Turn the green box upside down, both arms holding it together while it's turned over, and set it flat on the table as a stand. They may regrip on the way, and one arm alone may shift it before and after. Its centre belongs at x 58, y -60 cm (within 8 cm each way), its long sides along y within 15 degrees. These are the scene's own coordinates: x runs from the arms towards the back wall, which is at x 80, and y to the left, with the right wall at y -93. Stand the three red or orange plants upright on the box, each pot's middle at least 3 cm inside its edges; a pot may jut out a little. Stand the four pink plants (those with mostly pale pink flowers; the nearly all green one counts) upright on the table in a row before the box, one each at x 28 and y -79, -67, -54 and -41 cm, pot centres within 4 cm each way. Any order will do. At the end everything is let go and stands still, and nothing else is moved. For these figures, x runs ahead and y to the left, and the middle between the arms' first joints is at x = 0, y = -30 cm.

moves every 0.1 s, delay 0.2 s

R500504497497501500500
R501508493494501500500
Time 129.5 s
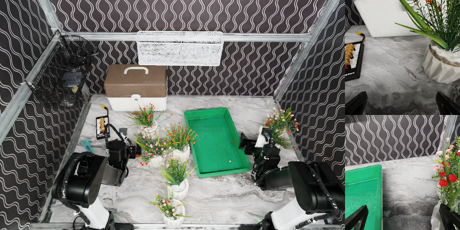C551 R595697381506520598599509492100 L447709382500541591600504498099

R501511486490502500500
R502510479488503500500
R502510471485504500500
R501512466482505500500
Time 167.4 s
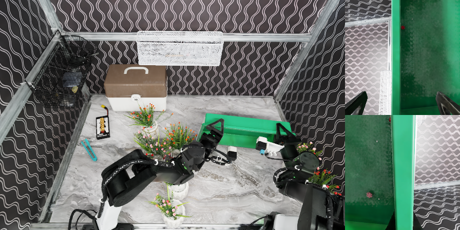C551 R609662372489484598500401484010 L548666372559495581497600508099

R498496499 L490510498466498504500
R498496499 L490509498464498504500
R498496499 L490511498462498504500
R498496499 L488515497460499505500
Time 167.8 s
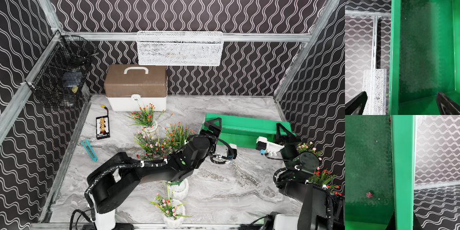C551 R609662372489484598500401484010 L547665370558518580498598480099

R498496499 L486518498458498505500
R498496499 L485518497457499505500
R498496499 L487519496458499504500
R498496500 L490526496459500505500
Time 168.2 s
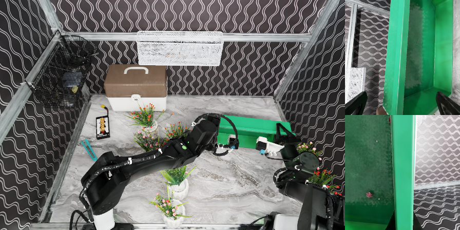C551 R609662372489484598501401484010 L545664372557543570499586448099

R499496500 L491536495460501507500
R499496500 L492539492461501507500
R499496500 L492535490463502507500
R500496500 L492530488464502505500
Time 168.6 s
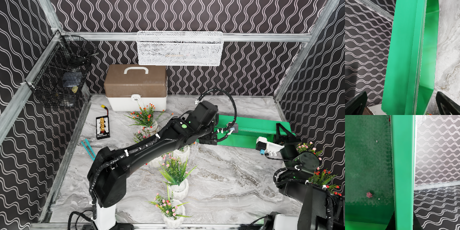C551 R609662372488484598501401484010 L545665374556563554501565424099

R500497500 L493525489468501504500
R500496500 L493523490471501504500
R500496500 L495518493478501504500
R500497500 L496514496484501503500
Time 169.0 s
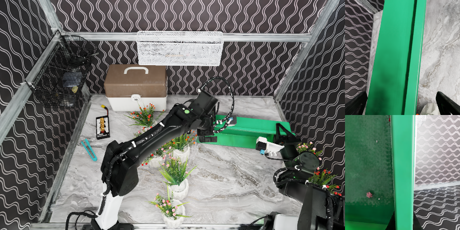C551 R609662372488485598501401485010 L545670375556575536501542409099

R500497500 L495512495489501503500
R500497500 L494510494492502503500
R500497500 L494509495494502503500
R500497500 L495508496495502502500
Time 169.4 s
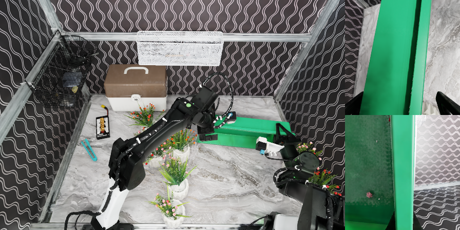C551 R609662372488485598501401485010 L545671375555578529502534406099

R500497500 L496508497495502502500
R501497500 L496508497495501502500
R501498500 L496508497496501502460
L497507497497501502460
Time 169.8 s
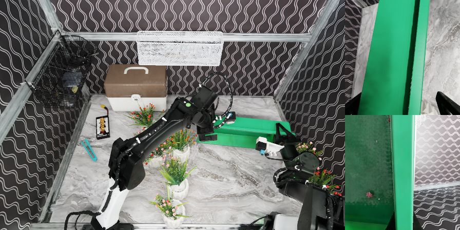C551 R608662372488484598501401484010 L544671375555579527501532405099

R503499500 L500506495498502502460
R506498501500503501490 L502506492498502502460
R506498501500503501490 L502505493498502502460
R506498501500503501490 L502505493498502501460
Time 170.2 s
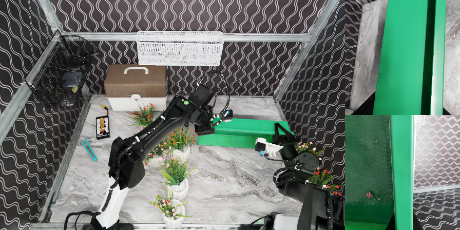C551 R607662372485484598500401484010 L543671377555579528502532405064

R505498501500503501490 L502505493498502501490
R505498501501503501490 L502505493
R504499501 L502505494
R505498501500503501490 L502504494
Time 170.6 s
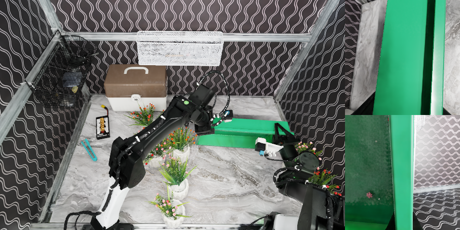C551 R607662372485484598500401484010 L542672377554579528502532405064

R505498500500503501490 L502504494
R505498500500503501490 L502504495
R504499501 L502503495
R504498501 L502503496
R504497500 L502501497
R504497500 L501501497
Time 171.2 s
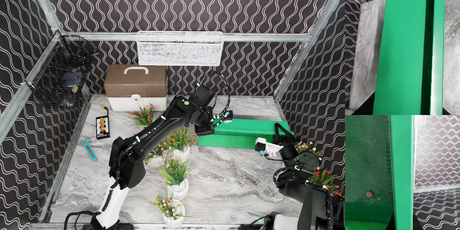C551 R607662372486485598500401485011 L543672376554580527502531405064

R503497500 L501501497
R502497500 L501501497
R501497500 L500500497
R500497500 L500500498
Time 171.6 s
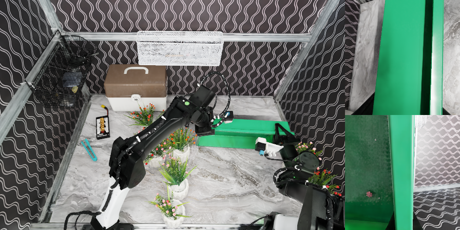C551 R608662372487485598499401485011 L543673376554580527501531405063

R500497500 L500500498
R501497500
R500497500
R500497500
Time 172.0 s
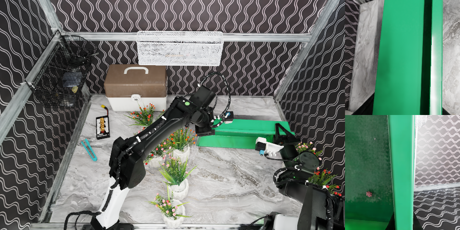C551 R608662372487485598499401485011 L543673376554580527501531405063

R499497500
R499497500
R499497500501499501540
R499497500501499501540
R495502500500497498540
R487520500494493494540 L496500504
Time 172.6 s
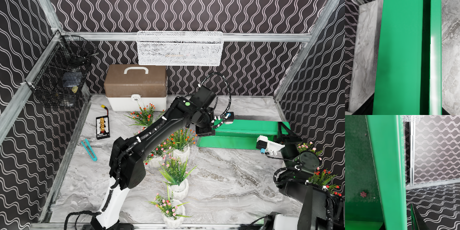C551 R612657372494478597504403478049 L544672374555579525499531405062

R485524501492492493540 L495500506500497501490
R485528502490492494526 L495500506
R485529502490492495509 L495500505
R487528502490493496500 L495500505
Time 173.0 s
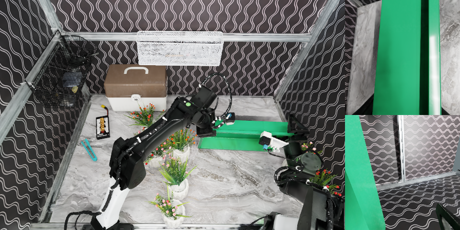C551 R611654371495475597502403475096 L545672374556579524499530405062

R489522502492494497500 L495500506500497501490
R492511501496495498500 L495500505
R495504500498497499500 L497500505
R498506500497498500500 L499500505
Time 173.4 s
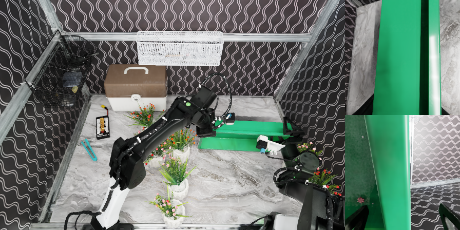C551 R609661372489483598500402483098 L544672373555580523498529404062

R499508500494499501500 L499500505
R500510500491500502500 L500500505
R501509499488500502500 L500500506
R502507497486501502500 L500500506
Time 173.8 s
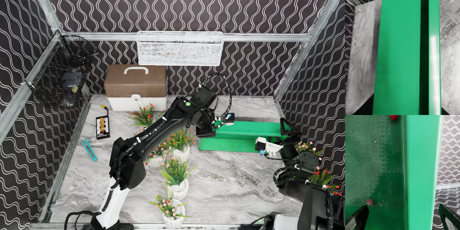C551 R608665372487489598501401489098 L544672373555580523499528404062

R503505498483501501500 L500500505
R504502498481502501500 L500500505
R504503497479502501500 L500500505
R504505496477502501500 L500501504
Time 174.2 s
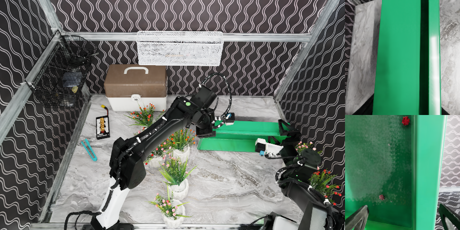C551 R607665371487503599501400503098 L544672373555580523499528404062

R505508495475502501500 L500501504
R505508494472503501500 L500501503
R505507493471503500500 L500500503
R504508492469503500500 L500500503
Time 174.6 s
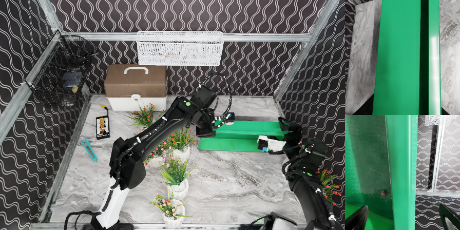C551 R608665371486524596501403524098 L544672373555580523500528404062

R503511492466503500500 L500500503
R502515494463503500500 L500500502
R500515493461502499500
R500514493463502498500
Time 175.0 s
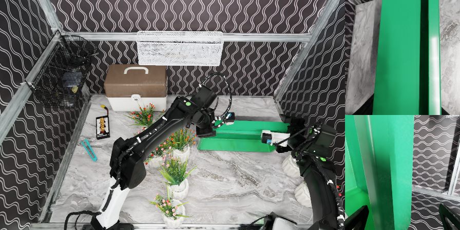C551 R610663371488550586501414550098 L544672373555580523500528404062

R501513492465502498500
R500515490467502498500
R500514489469502499500
R499514488470502498500
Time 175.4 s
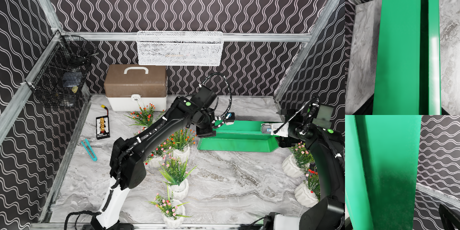C551 R610665374489575565500434575098 L544672373555580523500528404062

R499513487470502498500
R499511489473501498500
R500509490475501499500
R500506492482501499500
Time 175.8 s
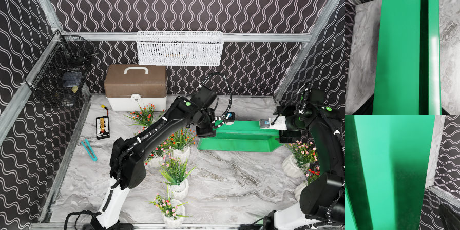C551 R610668375490590543500457590098 L544672373555580523500528404062

R499502495488501499500
R498500494492501499500
R498498495495501499500
R499498496497501499500
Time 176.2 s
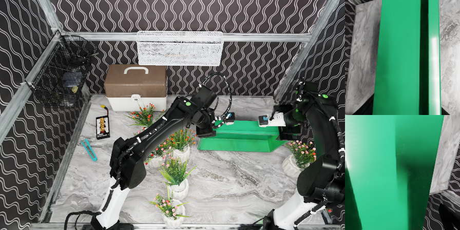C551 R610670375490595530499469595098 L544672373555580523500528404062

R499499497
R499498498
R499498498
R499498499499501500460
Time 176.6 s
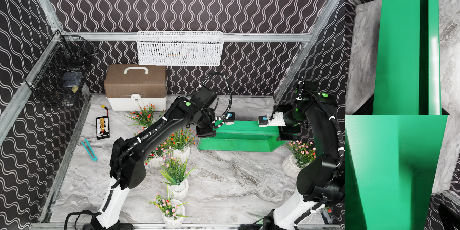C551 R610670374491595529499471596098 L544672373555580524500528404062

R499499499499501500460
R500500500499501500460
R500498502501501500460 L501500496
R500498502501501500460 L501500496
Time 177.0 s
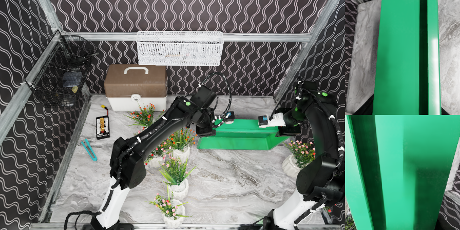C551 R610670373491596527500473596062 L544672375555580525501529404062

R500498501501501500460 L501500496
R500499501 L501500496
R500499501 L501500497
L500500497
R500499501 L500500497
L500500497
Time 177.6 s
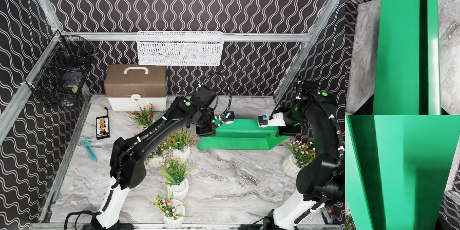C551 R610670373491596527500473596061 L544672375555580525501529404061

L500501497
L500501497
L500500498
L500501498
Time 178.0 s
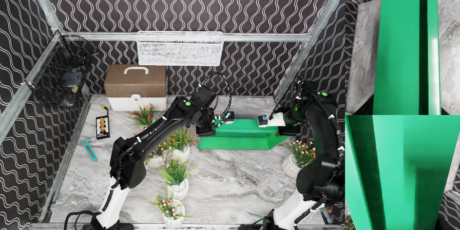C551 R610670373491596527501473596061 L544672375555580525501529404061

L500500498
L500501498
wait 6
R500494507504499500490 L500496504504501501490
R500489513508499500490 L501491508507501501490
R504481529517499500490 L505483523516501500490
R507473543526499499490 L510475536524501499490
R513477553532498500490 L516477547530500499490
R517482558536498500490 L520481552534501498490
R518489557536498500490 L523487550534501497490
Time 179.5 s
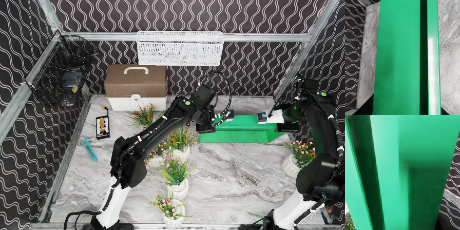C551 R611668382493591541500459591061 L544672383553576537501543410061

R518491554536498499490 L524491548533501496490
R516491549535498499490 L522492543532502495490
R515489546534498498490 L520491540531502495490
R512490541532498498490 L517492534529502495490
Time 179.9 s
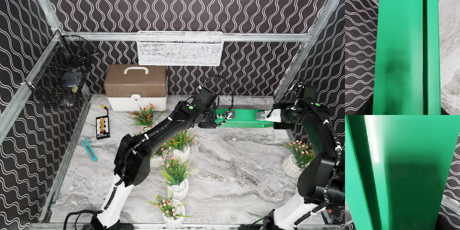C551 R615675393492578562501438579061 L548677396552566554500563423061

R511492537530498498490 L515494530528502495490
R509495533529498498490 L514498526526502495490
R508497531528498498490 L513498524525502495490
R507499530526497498490 L511501522523502496490
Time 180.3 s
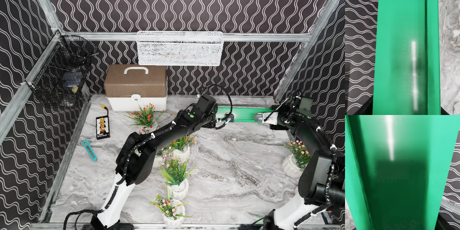C551 R616681400493564577501423564061 L550683404553553566500578438061

R506501529525497498490 L509503520522501496490
R504504525523497498490 L508505517521501497490
R504507522522497499490 L507508516519502498490
R504508518518498499490 L506508513516502498490
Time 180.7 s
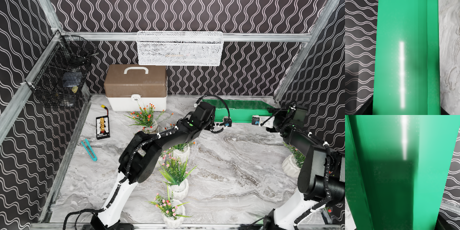C551 R617687406493549587501413550061 L550689409553541575500588452061

R503509515515498499490 L505509510513502499490
R503507510510498500490 L505507506509502499490
R504507507507499500490 L505506504506502500490
R504505504504499500539 L505504502503502500540
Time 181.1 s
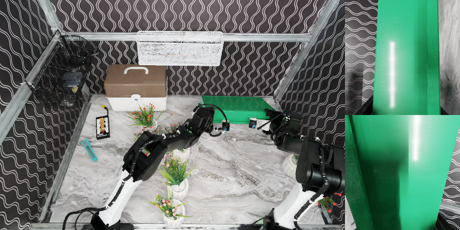C551 R617693409493538592501408538061 L551694412552531579500593463061

R503505503502499500539 L504504501501502500540
R504506502501499500533 L504503500500502499533
R504510501 L505493501500501494500
R504514501498499500500 L508486502499501490500
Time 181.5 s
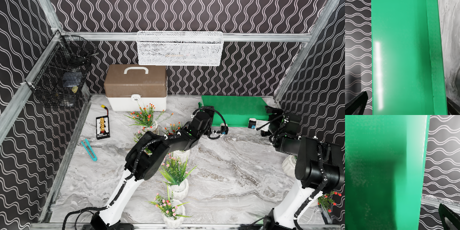C551 R617693410493536593501407536099 L550702412551535578491593464099

R504518500495499499500 L509486503497500489500
R504530501491499499500 L508498504493499488500
R504540502487499499500 L508509506489498488500
R504544500486498499500 L506511505489495488500
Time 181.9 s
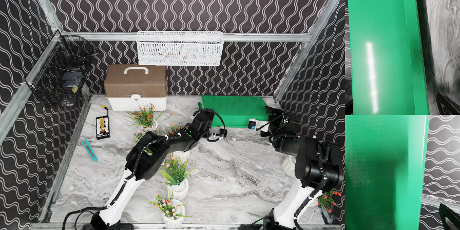C551 R617695410492538592502407538099 L549705411550539577488591461099

R504539498487498498500 L503510503489492490500
R504523495492498497500 L498501499492488492500
R505513493495498496500 L495496495494486494500
R505509490496498497500 L490498492494484497500
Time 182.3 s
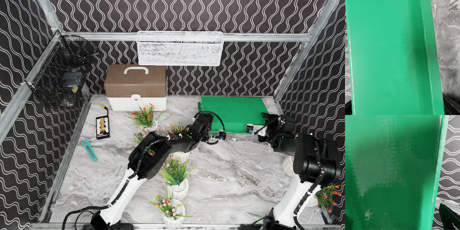C551 R617707408491550586504414550099 L549712411548545575490588453100

R505510486495499497500 L487500488493483499500
R504510482494499497500 L485501484491483501500
R504506481494498497500 L483502482490482502500
R505501483495499497500 L483502481489483502500
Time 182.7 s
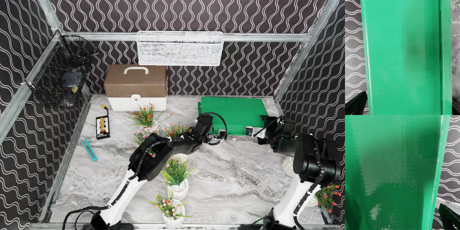C551 R616711405490554584503416554099 L546712408538546580493588452100

R506502482494499497500 L483503481489484502500
R507503482493499497500 L485503481488485501500
R508503482492499497500 L486503481488487501500
R508503482492499497500 L489503481487488500500
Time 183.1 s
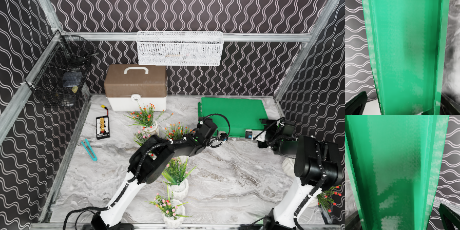C551 R615711401490558581503419558099 L543713404525553581494585447100

R508503481491499497500 L491503480487489500500
R508503479490499497500 L494502479486491498500
R508504477489499497500 L496502476486493497500
R508505479490499498500 L499500479488495496500
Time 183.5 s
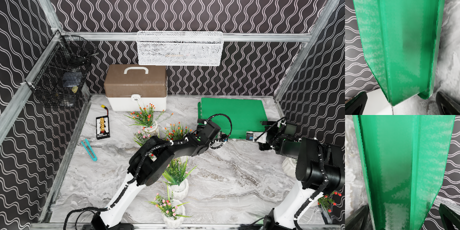C551 R615710397490562578502422563099 L540713400516559579494581441099

R508506483492499498500 L502498482490496495500
R507506487494499498500 L504497486492497494500
R507506491495499498500 L505497489493497493500
R506505492496499498500 L506496490494498493500
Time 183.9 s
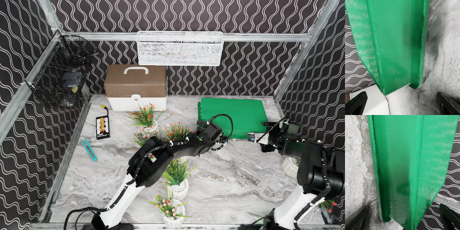C551 R616710394490566574502425567099 L539714397513564576494577437099

R507504493496499498500 L506496491494498493500
R507503494497499497500 L506496491494498493500
R506502495498500498500 L506496491494498493500
R503500498 L506496493495498493500
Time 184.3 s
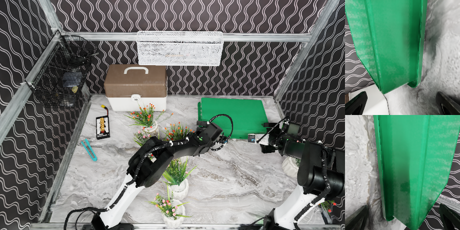C551 R617711392490568572501427569099 L539714396512564575494576436099

L507496495497498493500
L507495498498499494500
L506495499500499495500
L506495501501500496500
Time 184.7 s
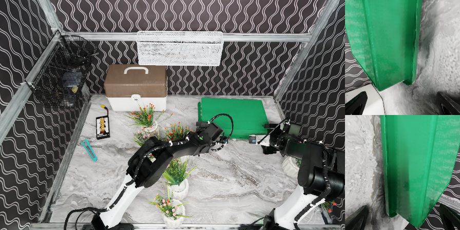C551 R617711392491569572500428569099 L539714394513568572498573432099

L505495501
L504495502
L503496503
L502496503
